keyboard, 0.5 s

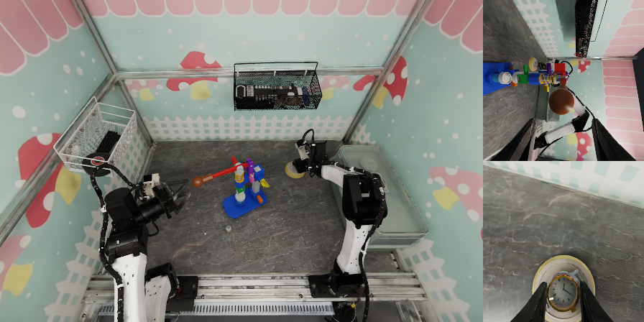R 283 812 648, -24 70 67, 94 -1 35, 34. L -176 568 343, 73 12 68, 12 -99 5, 59. Camera 883, 0 78 63, 100 0 0

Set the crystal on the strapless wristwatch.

R> f2 s1 x2
